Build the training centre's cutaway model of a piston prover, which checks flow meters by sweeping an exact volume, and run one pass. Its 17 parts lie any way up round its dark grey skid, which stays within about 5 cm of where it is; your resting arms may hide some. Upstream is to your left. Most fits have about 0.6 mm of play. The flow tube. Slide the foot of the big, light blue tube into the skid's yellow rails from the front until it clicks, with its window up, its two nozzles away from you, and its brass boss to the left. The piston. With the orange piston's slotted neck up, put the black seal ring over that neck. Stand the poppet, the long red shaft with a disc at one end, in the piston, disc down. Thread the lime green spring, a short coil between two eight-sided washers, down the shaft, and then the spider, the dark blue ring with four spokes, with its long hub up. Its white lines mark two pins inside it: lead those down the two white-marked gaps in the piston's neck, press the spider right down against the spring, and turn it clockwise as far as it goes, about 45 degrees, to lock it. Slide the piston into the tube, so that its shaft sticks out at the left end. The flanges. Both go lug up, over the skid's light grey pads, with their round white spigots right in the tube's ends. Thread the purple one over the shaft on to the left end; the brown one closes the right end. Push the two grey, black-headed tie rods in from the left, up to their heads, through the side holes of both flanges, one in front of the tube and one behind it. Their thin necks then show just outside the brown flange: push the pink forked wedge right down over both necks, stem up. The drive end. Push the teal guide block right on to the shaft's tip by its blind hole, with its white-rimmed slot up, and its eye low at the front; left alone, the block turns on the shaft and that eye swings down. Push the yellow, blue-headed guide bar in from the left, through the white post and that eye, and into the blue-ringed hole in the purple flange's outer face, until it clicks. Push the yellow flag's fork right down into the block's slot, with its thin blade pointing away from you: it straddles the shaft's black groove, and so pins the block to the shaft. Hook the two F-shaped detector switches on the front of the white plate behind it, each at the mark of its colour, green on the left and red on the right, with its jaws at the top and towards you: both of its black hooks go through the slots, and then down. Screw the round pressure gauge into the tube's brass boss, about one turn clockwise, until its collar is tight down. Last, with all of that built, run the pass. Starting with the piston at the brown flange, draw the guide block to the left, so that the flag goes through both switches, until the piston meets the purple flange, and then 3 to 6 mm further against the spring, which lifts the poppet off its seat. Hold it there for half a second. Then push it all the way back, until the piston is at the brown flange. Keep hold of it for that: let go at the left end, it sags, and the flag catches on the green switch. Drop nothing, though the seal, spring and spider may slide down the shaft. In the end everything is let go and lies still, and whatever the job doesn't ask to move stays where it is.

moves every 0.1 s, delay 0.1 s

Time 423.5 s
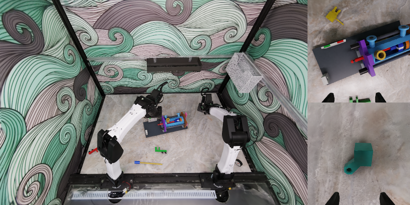C551 R598710405521580557593500464049 L500673367520592535598483490051

R507490512506504497500 L472521491488489513500
R505491510506503498500 L473519493488489513500
R503494507504502499500 L473520494489489513500
R502497504 L474520494489489513500
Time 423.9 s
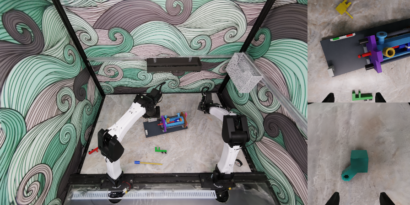C551 R600708407525577559592500461049 L496673365514594531599486498051

R500499502 L473520493489490513500
L475519494489490512500
L477519494490492511500
L480519495491494510500
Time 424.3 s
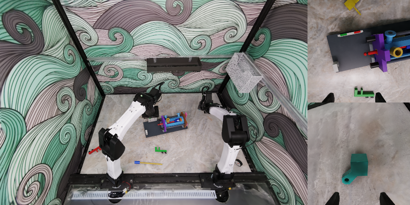C551 R600707408526576560592500460049 L493673365510596527599489504051

L483519495492495510500
L484518496493495510500
L485518496493496509500
L485518497494496509500
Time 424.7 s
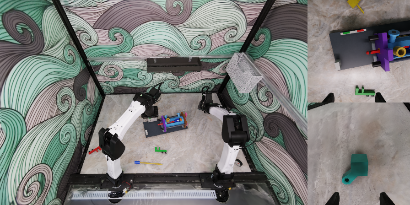C551 R600707408526576560592500460049 L492674364508596525599490506051

L488516497494497508500
L491511497496497506500
L494506497498498504500
L497501498
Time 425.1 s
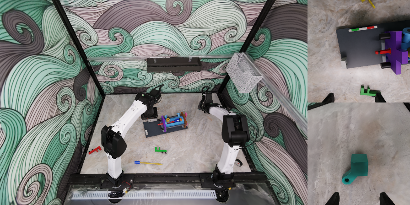C551 R600707408526576560592500460049 L489678364501598521600497509051

hold
hold
hold
hold
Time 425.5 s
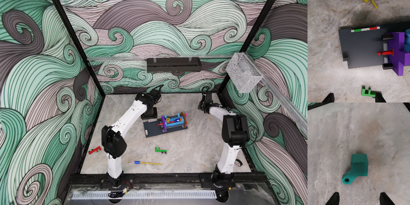C551 R600707408526576560592500460049 L488678364500598521599498510051

R504509507
R508516512
R510519515
R511517514501501500500
R509509515
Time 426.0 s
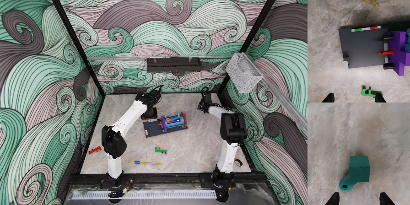C551 R602713411526578557591499460049 L488678364499598521599499510051

R506504516504499499500
R505502514504499499500
R505502512503499499500
R505503510
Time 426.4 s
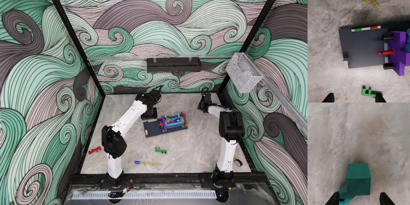C551 R603717414526577558591500459049 L488678364499598521599499510051

R505503510
R505503509
R505503509
R504500507
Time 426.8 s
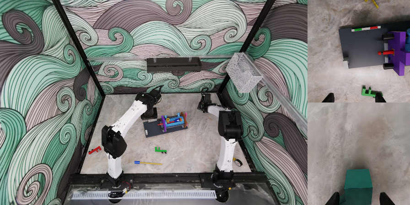C551 R604719416526577558591500459049 L488678364499598521599499510051

R503498505
R502497504
R502497504
R503497504
R503497504
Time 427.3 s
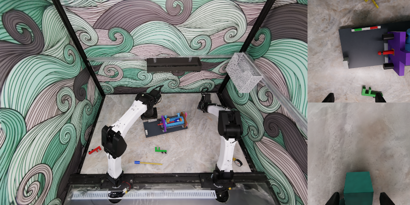C551 R604719417526577558591500459049 L488678364499598521599499510051

R502498503
R501499502
hold
hold
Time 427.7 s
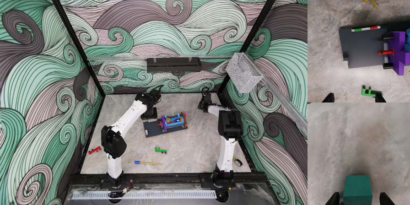C551 R605718418526576560591500460049 L488678363500598521599498510051

hold
hold
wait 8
R500501499500500500460
R500501499500500500460
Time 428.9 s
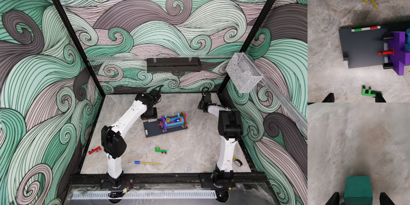C551 R605718418526575560592500460040 L488678363500598521599498510051

R500501498499500500469
R500503497499500500470
R500502497499500500470
R500503497
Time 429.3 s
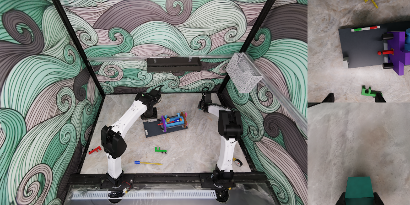C551 R605718418526575561592501460030 L488678363500598521599498510051

R500503497
R500502497
R500502497
R500502497
R500502497
R500502497
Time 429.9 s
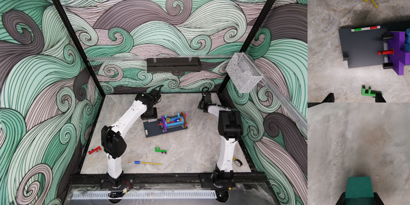C551 R605718418526575561592501460030 L488678363500598521599498510051

R500502497
R499487497 L508495496499501493500
R500472497 L516490492497502486500
R500471497 L515489492498502487500
R495459496499496494490 L520485492498503483500
R492447497501492488490 L523485492498503480500
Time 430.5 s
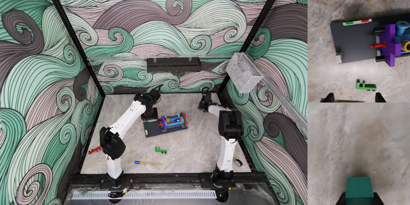C551 R605718416526578557592498460030 L492676360509598518599489509051

R489438495503489481490 L527483491497503477500
R486433495505487477490 L529481492497503475500
R485436491506486475490 L531479493497503473500
R487444488504486474490 L532479492497503473500
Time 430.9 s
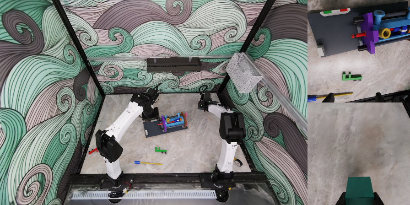C551 R601708412530576558595484472030 L498672356528595514595471506051

R489449487504487474490 L532478492497502472500
R489447489505487474490 L533477493497502472500
R486446489507487474490 L535475493497503471500
R485445489508486474490 L536474493497503471500
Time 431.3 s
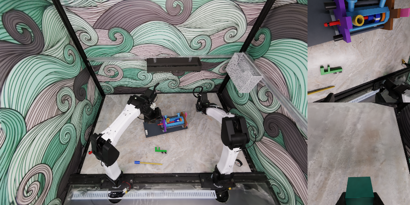C551 R595701404537570560591459492030 L507666351553585507585447506051

R484445489508487474490 L528479497499503478500
R484446488508487475490 L519483501500502485500
R482448488508487475490 L513487504502501490500
R482450486508487475490 L509491505502501493500
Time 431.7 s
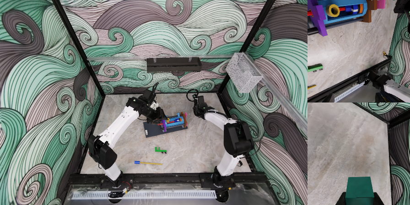C551 R589694398541563566580441507030 L511663349564577504576436507051

R480451485508488475490 L507493505502500495500
R479452484509488476490 L506493505502500496500
R478453483509488476490 L505494504502500497500
R478455483509489477490 L503496503502500498500
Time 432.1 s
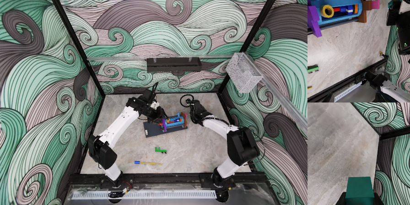C551 R581689390542554573561424521030 L513662350567574505574433506051

R477456482509489477490 L502497502
R476457482508489478490 L501498501
R474459480508489478490
R474459480508489478490
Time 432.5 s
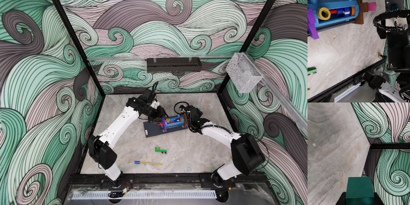C551 R572684382540545580537413531030 L514661350568573506573432506051

R473462478508490478490
R473463478508490479490
R471464478508490480490
R471465477507490480490
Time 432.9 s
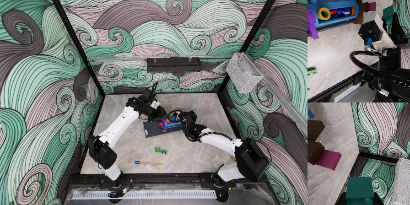C551 R561681374535537586509407536030 L514661350568573506573432506051

R470466477507490480490
R469468477507491480490
R469470477506491481490
R468471477506491481490
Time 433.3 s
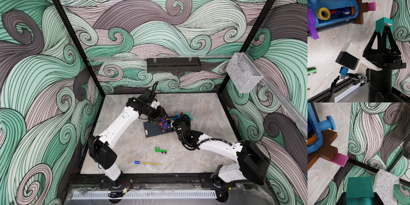C551 R549678366527530592481408535030 L514661350568573506573432505051

R481474485506495488490
R480475485506496488490
R475476484505495486490
R480477487505496490490
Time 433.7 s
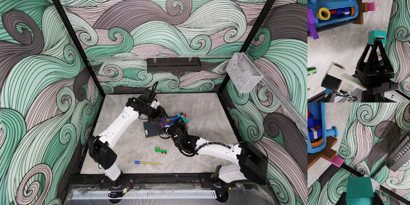C551 R540676359521525595460414532030 L513661350568573506573432505051

R474478487505495489490
R476476489505496490490
R475476489505496490490
R481476492505498495490
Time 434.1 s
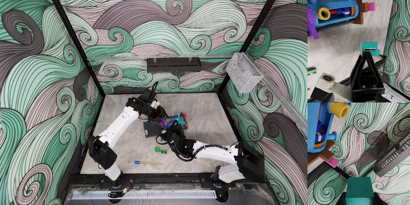C551 R532676354515523596444422527030 L513661350568573506573432505051

R485477495505499496490
R487479496504500496490
R486480496504499497490
R486480496504499498490
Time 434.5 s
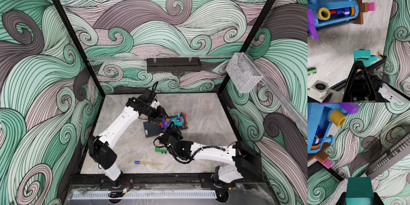C551 R527675352512522597437427524030 L513661350568573506573432505051

R489480496504500499490
R489480497504501499490
R489480497505501500490
R489480497505501500490
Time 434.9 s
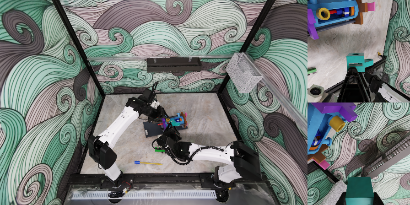C551 R524675350509522597432430522030 L514661350568573506573432505051

R492481498504501500490
R493479499505502502490
R496479500505502503490
R497480500505502504490
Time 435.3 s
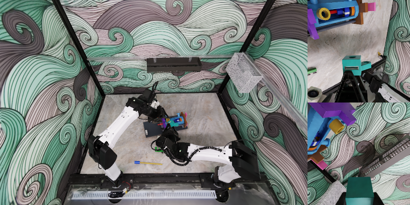C551 R522675350508521597429433521030 L513661350568573506573432505051

R497480501505502504490
R497480501505503505490
R497481501504502505490
R498485500503502505490
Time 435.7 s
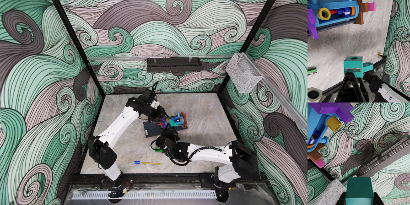C551 R521672350509519598430431520030 L513661350568573506573432506051

R500493500502501503490
R501498500
hold
hold
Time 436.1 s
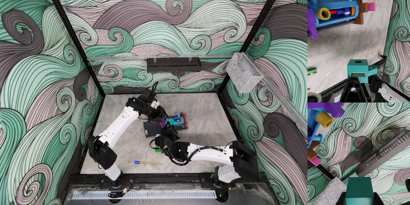C551 R521670350510517598432430519030 L513661350568573506573432505051

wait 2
L507507503
L514512505500501499500
L516515507
L517519507
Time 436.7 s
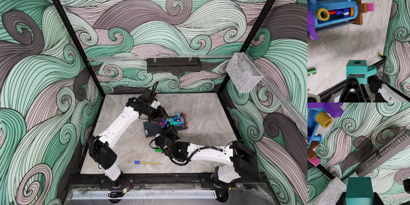C551 R521670350510517598432429519030 L515661350569572507572431504051

L516524508
L514527507497499502500
L511525507497499502500
L510523506497499501500
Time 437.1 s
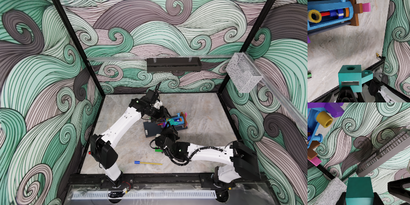C551 R521670350510517598432429519030 L518662351569572507572431503051

L509523506
L510524505497499501500
L511524505497500502500
L510523505497500502500
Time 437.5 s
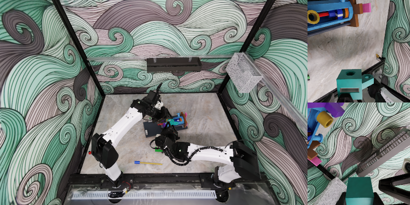C551 R521670350510517598432429519030 L520664351569572507572430503051

L507521505498500502500
L505518505
L504517504
L504517503
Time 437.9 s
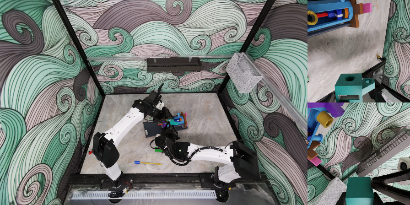C551 R521670350510517598432429519030 L521666352569572507572431503051

L504517503497499501500
L503515502497499501500
L502510502
L501504501
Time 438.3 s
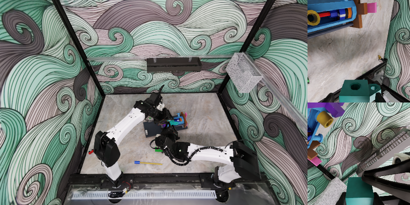C551 R521670350510517598432429519030 L522669352568573506573431505051

hold
hold
hold
hold
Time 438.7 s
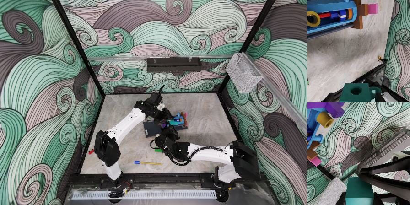C551 R521670350510517598432429519030 L522670353569573506572431505051

L500500499500501500460
L500499499500501500460
L500500499500500501468
L499500499500500501469
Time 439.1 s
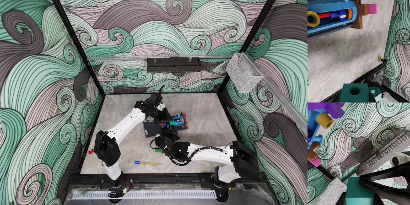C551 R521670350509518598432429519030 L522670353569572506572431505032

L499500499500500501469
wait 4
R500499500500500499514
R500499500500500499513
R500499500500500499512
